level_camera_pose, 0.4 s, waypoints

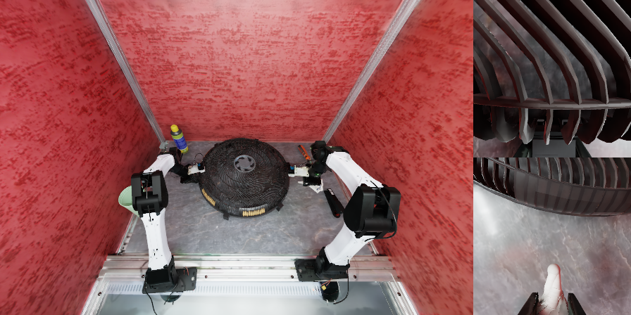R 354 679 398, -6 100 6, 23 -5 97, 21. L -231 779 473, 49 87 8, 18 -1 -98, 27. Camera 797, 1 77 63, 100 -1 0
R589670350494600506523495597021 L442695368549587508518499402027

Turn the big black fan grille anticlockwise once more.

R597673350500600499525501597000 L443697368549587508519498402010
